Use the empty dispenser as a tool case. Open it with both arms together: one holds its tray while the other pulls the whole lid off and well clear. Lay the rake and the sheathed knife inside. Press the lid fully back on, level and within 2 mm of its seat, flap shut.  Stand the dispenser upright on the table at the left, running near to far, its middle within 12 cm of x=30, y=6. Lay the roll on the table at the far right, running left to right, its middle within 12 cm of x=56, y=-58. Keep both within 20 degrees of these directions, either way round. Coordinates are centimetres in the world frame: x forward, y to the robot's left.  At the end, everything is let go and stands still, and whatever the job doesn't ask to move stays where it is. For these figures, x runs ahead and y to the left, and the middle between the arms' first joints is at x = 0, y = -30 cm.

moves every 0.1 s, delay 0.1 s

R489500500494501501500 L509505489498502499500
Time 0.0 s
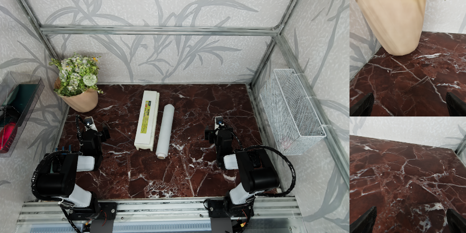C557 R561729383504538593599486502095 L401726377464535587593507535095

R478500500488501503500 L519509478496503497500
R473498502486502504500 L522511473495504497500
R471496501484503505495 L524506471497503497500
R473503497480505504495 L522506470497502497500
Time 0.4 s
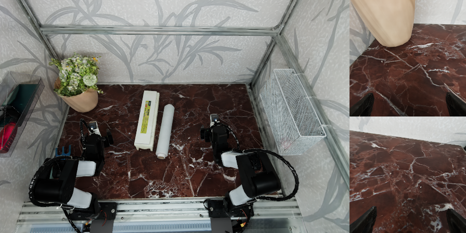C557 R554727385501545589599488505094 L408730371470540587595507530095

R478508494480506503500 L519507472497501497500
R477507493479506503500 L518508471496501497500
R477509492478507503500 L518509470496501498500
R479509492480506503500 L516509471496501498500
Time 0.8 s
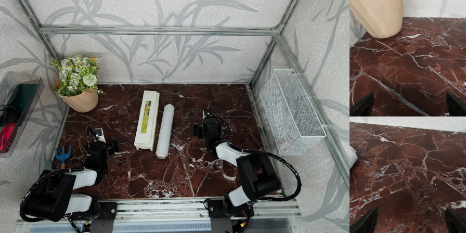C557 R544726385500559581600493505091 L417732362477543587597505523095

R476512491478506503495 L518509470496501498500
R475513489476506503495 L518509469496500498500
R477511491479505502500 L514508473496499499500
R475508490479504503500 L517505476498500498500
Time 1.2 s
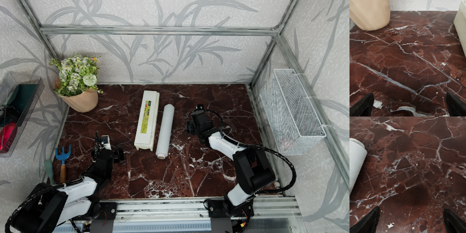C557 R535726386499573569600498503087 L427733354485546588599503515095

R473510488477504504500 L520503479500500497500
R475509489479504503500 L519501482501499497500
R472508488478503504495 L523499488504499497500
R472509485477503504495 L525497494506499496500
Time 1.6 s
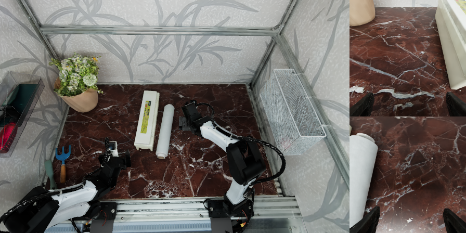C557 R526726386498583555600502501085 L437734347493547588600500508095

R474507487479503503500 L524494498508498496500
R471507486477503504500 L530491503510499495500
R468507484475503504500 L536486508512500493500
R474507485478503503500 L532485510511499493500
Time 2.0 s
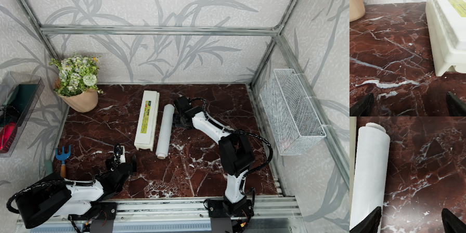C557 R516726387494591540600507498082 L445739344496547588600503502095

R474507482478502503495 L532486510511499493500
R477508480478502503495 L531487510511499493500
R475506483479502503500 L531491508509500495500
R483506483483502501500 L521490507508499495500
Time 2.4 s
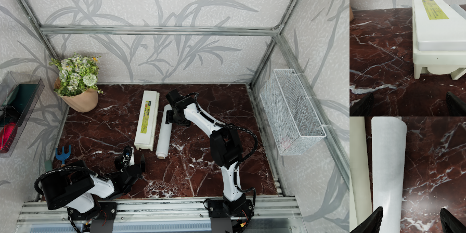C557 R507727387489596525599512495078 L455739345501542591600502498095

R487506482484502500500 L517490507507498495500
R489505483485501500500 L514493506505498497500
R489504486486501500500 L515496504504499499500
R490505486487501500500 L513497504504499499500
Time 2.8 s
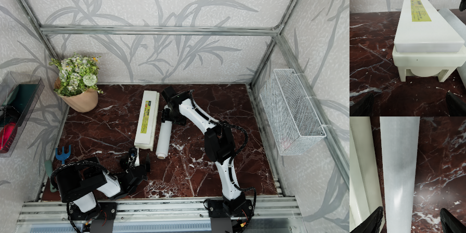C557 R501727386487598515599515492078 L461740346503539592600500496095

R492506485488501499500 L510498503503499500500
R492506485489501499500 L509498503503499500500
R492505486490500499500 L509497503503499500500
R492505487490500499500 L510497503503499500500
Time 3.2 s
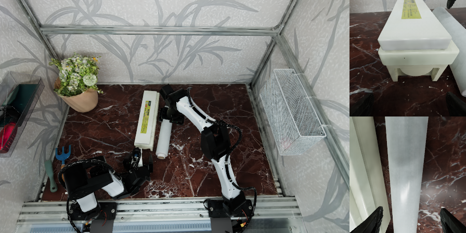C557 R499727386485598509598516490078 L464741346504538592600501495095

R493504487491500499500 L508497503
R496505487492500499500 L505496504503499500500
R499505487493500498500 L502496503503498500500
R500505488494500498500 L501495503503498500500
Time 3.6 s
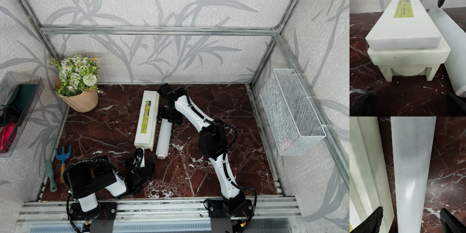C557 R497727385484599505598517489078 L467741346505538592600501494095

R499505490495500498500 L500495503
R499505491495500498500 L501495503
R499504492496500498500 L501496503
R500503494497500498500 L501496502
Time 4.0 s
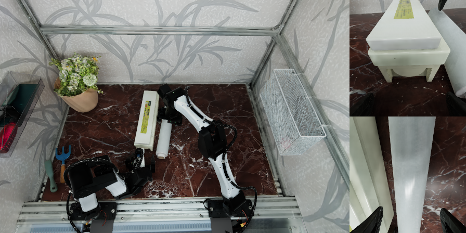C557 R497727384485599502598515489078 L467741347505537593600501494095

R501501496 L500497502
hold
hold
hold
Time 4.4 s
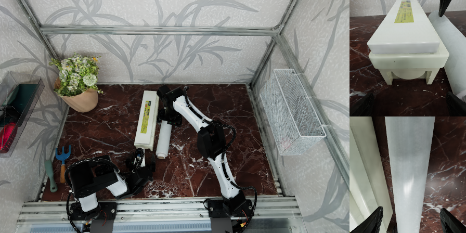C557 R497728382486599500598514488078 L467740347504536593600501495095

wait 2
R497509503 L500502505500501499500
R494518505 L500502511500501498500
R493527505 L501505514
R492532504 L501505515
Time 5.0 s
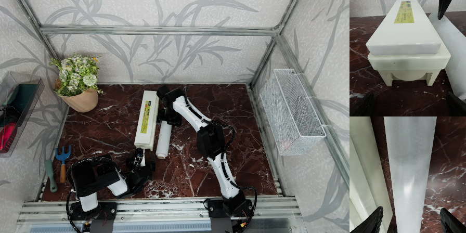C557 R496730383486599500598514488078 L466741349503535594600502496095

R493532502 L504504515499502498500
R493529502 L505503513499502498500
R495522503 L505501510499502498500
R496517503 L504502510
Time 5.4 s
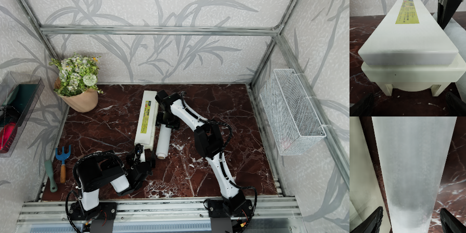C557 R494738383487599499598513488078 L466742353503535594600501497095

R497515502 L503503511
R498512500 L502504513
R499510499 L503503511
R499508498 L503502509
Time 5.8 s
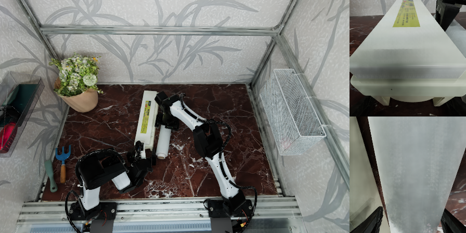C557 R493741384486599500598514488078 L467742356503535593600500497095

R500507498 L503502509
R500507498 L502503510
R501507498 L502503510
R501506498 L502502507
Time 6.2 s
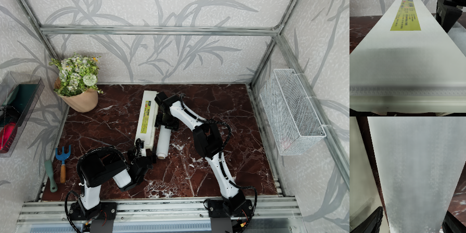C557 R493742384485599500598515488078 L467743359503536593600500497095

R500504499 L502501504
R500502499 L502502502
L502502502
L501502502
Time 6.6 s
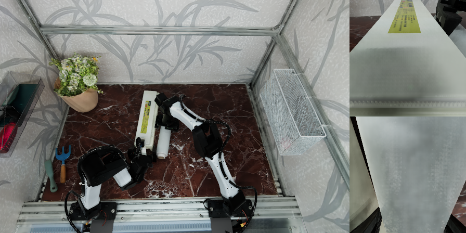C557 R493743384486599500598514488078 L467743360504536593600500496095

L501502502
hold
hold
hold
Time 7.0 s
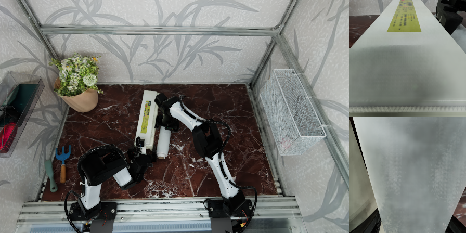C557 R493743383486599500598514488078 L467743360505536593600500495095

hold
hold
R500499500500501500460 L500499500500499500460
R500499500500501500460 L500499500500499500460
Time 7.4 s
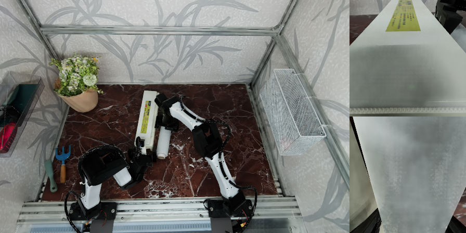C557 R493743383486599500598514488069 L467743360505536593600500495089

R500499500500501501460 L499499500500499500460
R500499500501501500460 L499500499500499500460
R500499501501501500460 L499500500500499500460
L499499500
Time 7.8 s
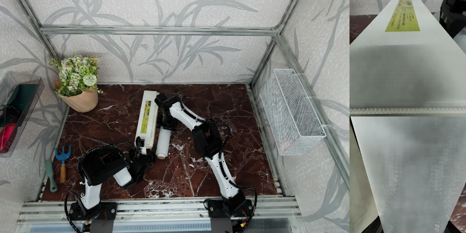C557 R493743383486599500598514488059 L467743361505536593600500495084

L499499500
L499500499
hold
R504485500
R507470500
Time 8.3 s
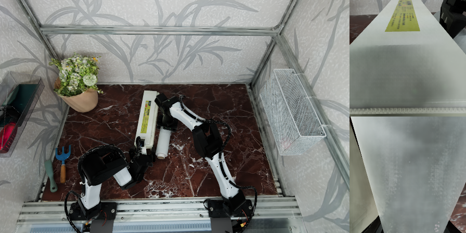C557 R493743383486599500598514488059 L468743361505536593600500495084

R517467504500493499490
R527464508500486498490
R534466515502478499490
R541472522503474499490
R544478522503470499490
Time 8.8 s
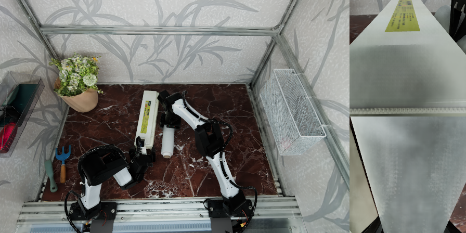C557 R500739384489599496599511498059 L468743360505536593600500495084

R543482520503468498490
R540485518503466498490
R540486517503465497490
R540486518503465497490
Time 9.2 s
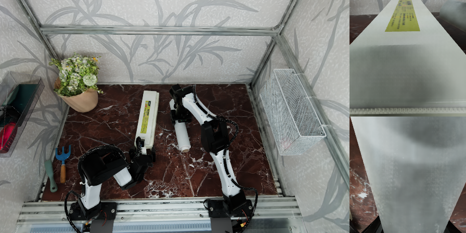C557 R513737390493600495597508522059 L467743360505536593600500495084

R542485519503465497490
R543485519504466498490
R544485518504466497490
R544485517504466497490
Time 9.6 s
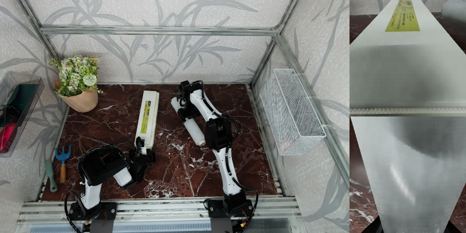C557 R525737396497600495587505548059 L467743360505536593600500495084

R543485518504465497490
R542485519504465498490
R543485519505465498490
R544486518505466498490
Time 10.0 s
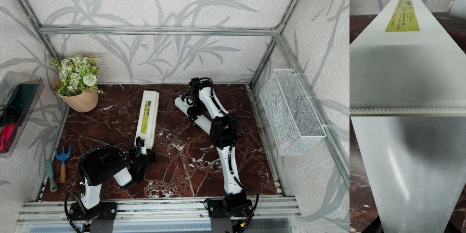C557 R538736402500600497571502571059 L467743360505536593600500495084

R544485518505466497490
R543485520506466498490
R542485522507465498490
R542485522507465499490
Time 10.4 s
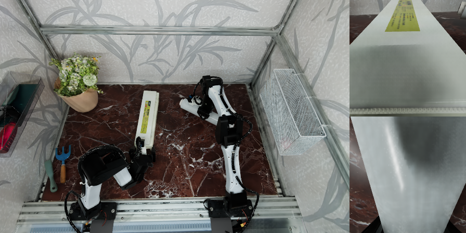C557 R551736406502600499549500587059 L467743360505536593600500495084

R543485522507465499490
R542486523508466499490
R539487520508467499490
R526488515506473500490
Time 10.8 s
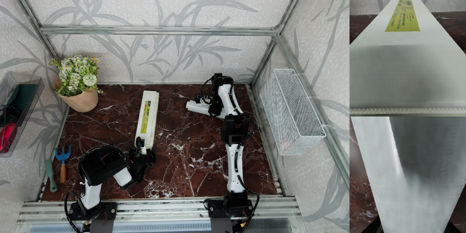C557 R563736412502600504523496597059 L467743360504536593600500495084

R516495513506480500490
R508500511505487501490
R504501508504491501490
R502498507504493501490
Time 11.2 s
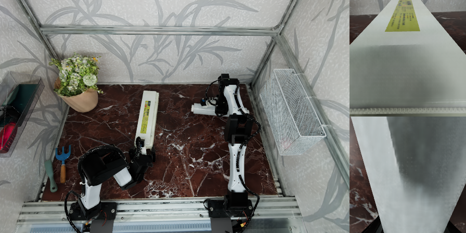C557 R569739414502600505509495600059 L467743360504536593600500496084

R502497508505495501490
R502494507505495502490
R502492507505496502490
R502489508506496502490
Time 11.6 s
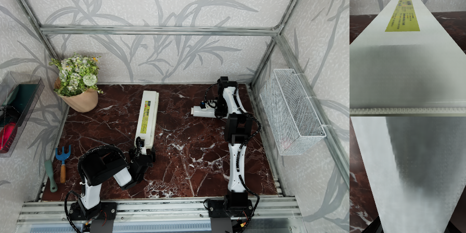C557 R569743413502600504507496600059 L467743360504536593600500496084

R501491508506496502490
R501494508505496502490
R501497508505496501490
R501499508504496502490
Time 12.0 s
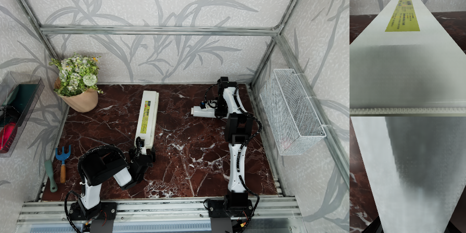C557 R569743413502600505506495600059 L467743360504536593600500496084

R501499507504496502490
R502499507503496502490
R501499507503496502536
R501499507503496502536
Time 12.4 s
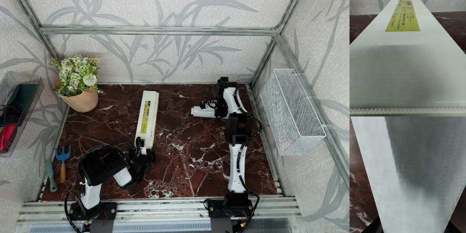C557 R569743413502600506506494600061 L467743360504536593600500496084

R501499507503496502531
R501499502501497502500
R500499500500497501500
hold
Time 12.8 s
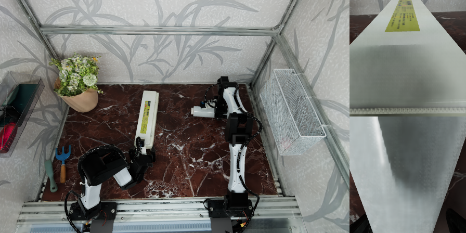C557 R569743416501600510504490599094 L467743360504536593600500496084

hold
hold
hold
hold
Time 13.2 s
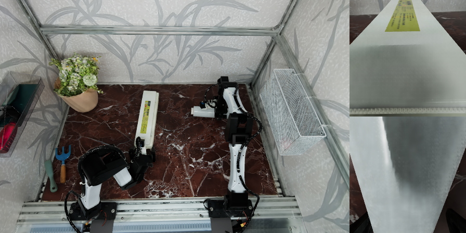C557 R569743416500600510502490599094 L467743360504536593600500496084

hold
hold
hold
hold
hold
